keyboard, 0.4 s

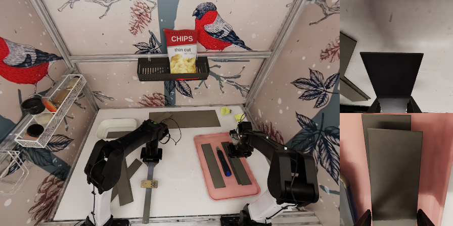R 359 772 388, 1 99 16, 100 -3 8, 50. L -102 738 319, -10 96 -25, 100 10 -2, 27. Camera 811, -1 73 68, 100 1 0

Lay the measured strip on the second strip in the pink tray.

R> f14 s1 x11 L> d34 f9 s1 x14
